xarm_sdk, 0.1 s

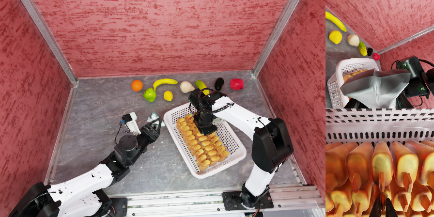R 290 -147 93, 0 -1 -100, -93 -37 0, 5. L 276 63 224, 82 -56 -8, -21 -44 88, 41. Camera -107 44 890, 56 -1 -83, -5 -100 -2
right.set_servo_cartesian([289.7, -147.2, 93.0, -180.0, -0.6, -68.3])
right.set_gripper_position(50)
left.set_servo_cartesian([276.1, 62.5, 223.5, 95.5, -28.4, 53.0])
left.set_gripper_position(382)

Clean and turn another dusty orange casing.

right.set_servo_cartesian([287.6, -148.3, 113.7, -179.1, -0.5, -68.3])
right.set_gripper_position(0)
left.set_servo_cartesian([275.9, 62.3, 223.5, 95.5, -28.4, 52.9])
left.set_gripper_position(281)
